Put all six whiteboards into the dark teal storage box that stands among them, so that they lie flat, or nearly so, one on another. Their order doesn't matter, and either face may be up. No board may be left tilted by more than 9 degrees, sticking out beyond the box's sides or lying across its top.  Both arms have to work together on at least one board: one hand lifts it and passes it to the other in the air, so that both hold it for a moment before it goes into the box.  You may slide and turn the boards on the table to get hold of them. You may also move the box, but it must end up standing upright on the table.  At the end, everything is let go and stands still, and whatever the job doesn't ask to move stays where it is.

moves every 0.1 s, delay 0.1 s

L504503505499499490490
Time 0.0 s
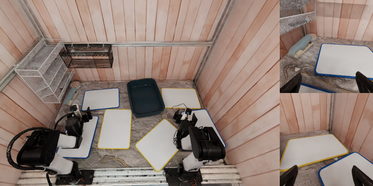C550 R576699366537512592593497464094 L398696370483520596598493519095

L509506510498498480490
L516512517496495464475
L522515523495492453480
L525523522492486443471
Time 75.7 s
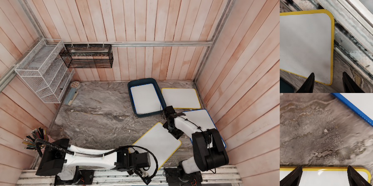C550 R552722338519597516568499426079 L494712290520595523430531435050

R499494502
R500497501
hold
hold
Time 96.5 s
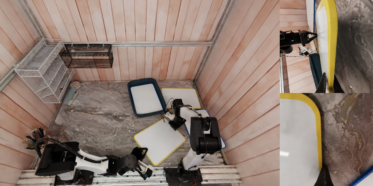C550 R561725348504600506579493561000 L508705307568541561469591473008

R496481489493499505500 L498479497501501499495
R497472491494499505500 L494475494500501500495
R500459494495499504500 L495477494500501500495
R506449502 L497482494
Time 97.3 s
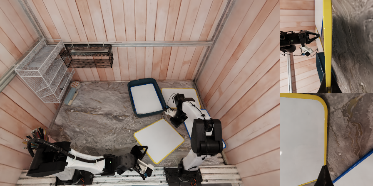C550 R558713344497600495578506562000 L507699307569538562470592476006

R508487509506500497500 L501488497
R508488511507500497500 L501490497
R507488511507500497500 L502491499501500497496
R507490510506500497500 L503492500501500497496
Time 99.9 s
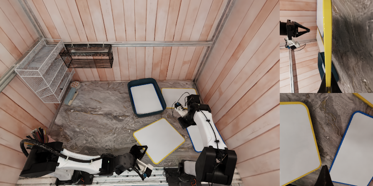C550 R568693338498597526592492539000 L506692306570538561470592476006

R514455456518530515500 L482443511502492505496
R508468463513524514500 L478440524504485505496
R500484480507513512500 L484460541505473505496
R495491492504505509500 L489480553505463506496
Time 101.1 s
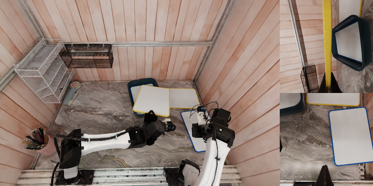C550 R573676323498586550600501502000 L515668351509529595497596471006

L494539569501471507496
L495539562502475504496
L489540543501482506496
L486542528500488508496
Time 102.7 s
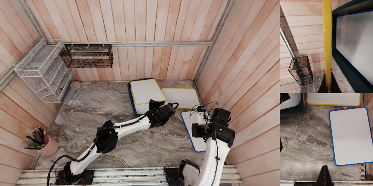C550 R573676323498586550600501502000 L515685380476526593504596474006

L500496501
L501495500
L501495500
L501495500
L501495500
L501495500
L501495500
L501496500
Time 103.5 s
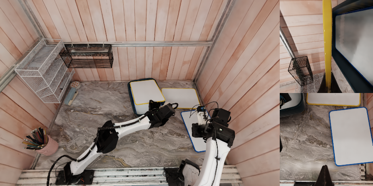C550 R573676323498586550600501502000 L515686380475526593504596474006

L500497500
L500498500
L500498500
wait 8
L502501497501498497496
L503503494502496495496
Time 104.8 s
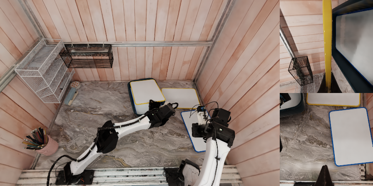C550 R573676323498586551600501502000 L515685380475526593504596474006

L503519496502496496496
L501542499
L499562502498499504496
L499571504497500505496
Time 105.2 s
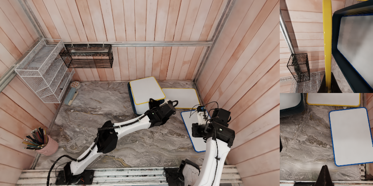C550 R573676323498586551600501502000 L515684380474525593513597478006

L501560504498501504496
L502545505499501503496
L502527503495501501518
L502518500491501500518
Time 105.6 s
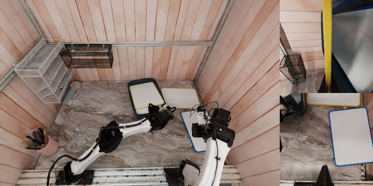C550 R573676323498586551600501502000 L515697380473525593511597477007

L503521498476507495528
L502531496462513491514
L501542492453518489513
L499542487450520487507
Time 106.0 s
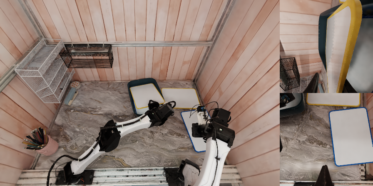C550 R573676323498586551600501502000 L516694382478535591518593469036

L500532481456520485507
L505517476463519483500
L509506472472515486500
L512503470478511490500
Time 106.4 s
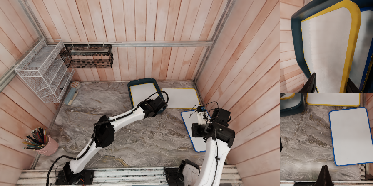C550 R573676323498586551600501502000 L513701382498570572523570433045

L512494467483508495500
L510480465486506498500
L507481471490505499500
L506496474490505501500
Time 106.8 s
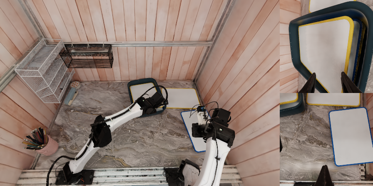C550 R573676323498586551600501502000 L516693379507575566526563426045

L501519476489505505500
L500525480489505505500
L502523483490504504500
L503523483490504503500
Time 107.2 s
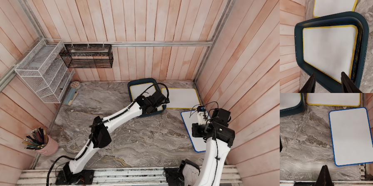C550 R573676323498586551600501502000 L516689377508575565526562426045

L503521485491504503500
L504517489493503502500
L503514493495502502500
L501511498
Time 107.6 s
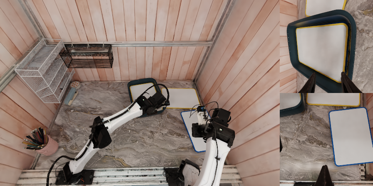C550 R573676323498586551600501502000 L516691373509579561523558421045

L501508501
L501503502
L501498503
L500495503
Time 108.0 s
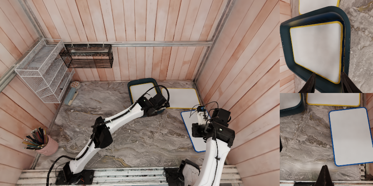C550 R573676323498586551600501502000 L516695372508581557521555419045

L500497502
L499499502
L499499501
L499499501
L499499501
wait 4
R500505512501503502514 L486494500500493496500
R500511525501506505506 L473489499498487493500
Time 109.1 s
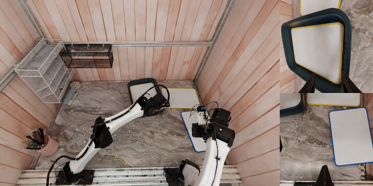C550 R573676323498586551600501502001 L517695372508581558522555419045

R501523544504518515505 L450478496497481489500
R503536557507529525500 L436458499500476483500
R504543566510539533505 L423448500501474480500
R503540574514545537505 L421448501501473478500
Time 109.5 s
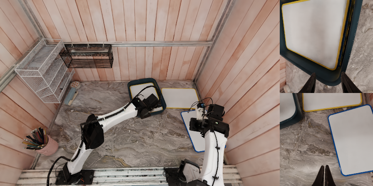C550 R573684335495586551598515486005 L500696369500585553537550421045

R501535579518547539506 L423458498500475479500
R502532581520549539500 L423468494498476481500
R503532579521549540505 L423475492497478483500
R504531579522550540500 L422475491496478483500
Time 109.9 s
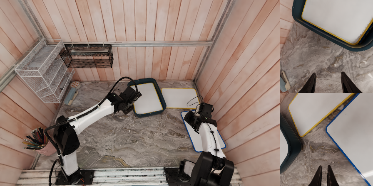C550 R572701355491579560571547448012 L472684369498585553565541436045

R506530575522549538500 L425475491496479483500
R507529571521548537500 L427477489496480484500
R508523557519539528500 L441484487495485487500
R509518543517530520500 L453491485495489490500
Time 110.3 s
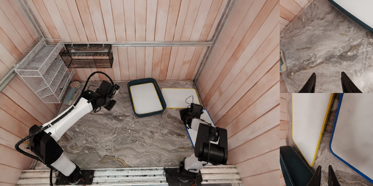C550 R571717376495570571521571432014 L446676369498585552585529456045

R508505527514519511500 L476497487495496493500
R506498515510511505500 L491500488496500496500
R504498506507506502500 L501500491497502497500
R501504502504504500500 L502499492498502498500
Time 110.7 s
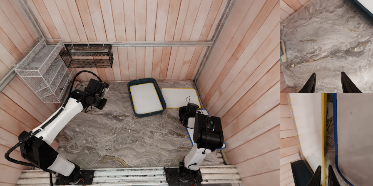C550 R573720385501561579500579439014 L437674368498587550590524462045

R500511498 L501499492498502498500
R499516496 L501499492
R499515495 L500498493
R499513496 L500497496
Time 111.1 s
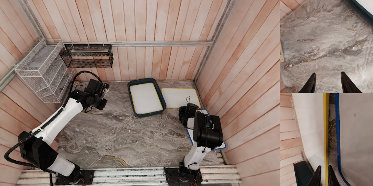C550 R573721386502559581498581441014 L438675367500587548589522461045

R499512496 L499498498
R499511496
R499510495
R499509494
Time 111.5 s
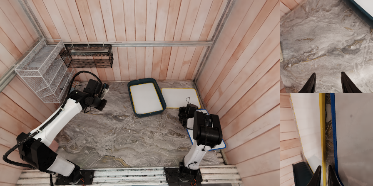C550 R574722386502559581498581441014 L438674365501588548589520460045

R499509494
R498509494
R498508495
R499507496
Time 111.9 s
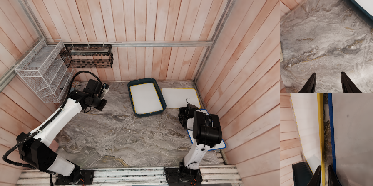C550 R573722386503558581498582442014 L438674366501588548589521460045

R499507496
R499507496497500501500
R499506496497500501500
R499506496497500501500
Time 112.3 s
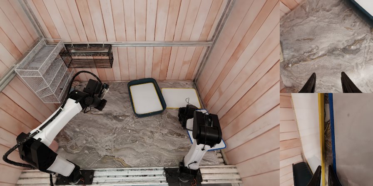C550 R573722386503557582498582443014 L437674366501588548589521460045

R499506496497500501500
R499506496497500501500
R499506496497500501500
R499506496497500501500
R499506496497500501500
R500505503496499501500
R501504511496499501500
R502504516496499501500
R502504518497499501500
R502504517
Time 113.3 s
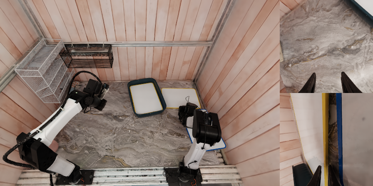C550 R574722390503559581498581441014 L437674366501588548589521460045

R503504517498498500500
R503503518498498500500
R504504518498497500500
R504504518498497500500
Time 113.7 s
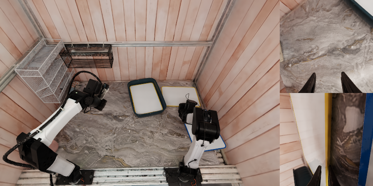C550 R575722395503559581497581441014 L437674366501588548589521460045

R505504518499497500500
R504504518498496500500
R505504518499496500500
R505504518498496499500
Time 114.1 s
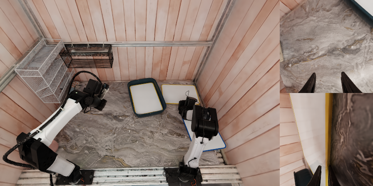C550 R576722401501559580498580441014 L437674366501588548589521460045

R506504518499496499500
R507504518499497499500
R507504518499497499500
R508504517498497499500
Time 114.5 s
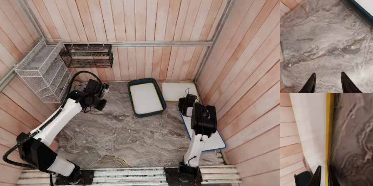C550 R577722407499559580499580441014 L437674366501588548589521460045

R508504518498496499500
R508504517499496499500
R508504518499496499500
R508504517499496499500
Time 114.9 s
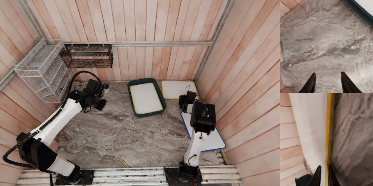C550 R578723413497560580500580440014 L437674366501588548589521460045

R508504518499496499500
R511504519500497498500
R513503520500499497500
R508503518
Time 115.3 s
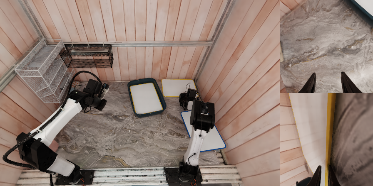C550 R580723419496560580501580440014 L437674366501588548589521460045

R501503517500502498500
R498504515499503498500
R498504515500503499500
R498504512
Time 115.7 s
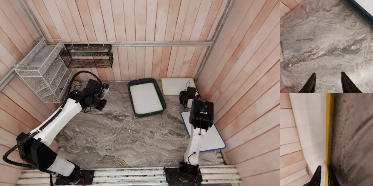C550 R581723424498560580501580440014 L437674366501588548589521460045

R499504507
R499504505
R499504504
R499504504
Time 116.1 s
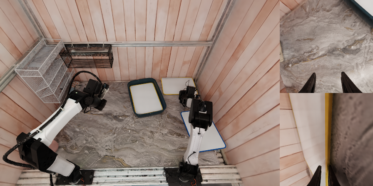C550 R581723425498560580500580440014 L437674366501588548589521460045

R499504504
R499504504
R498504502
R498504502
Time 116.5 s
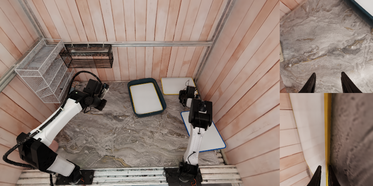C550 R581723425499560580500580440014 L437674366501588548589521460045

R498504502
R499504502
R498504502
R498503502
R498504502
R498504502
R498504502
R498506500498500500500
R498508499496500500500
R496505491489500500500
R494502484484500500500
R487501480475500500500
R482500477469499500500
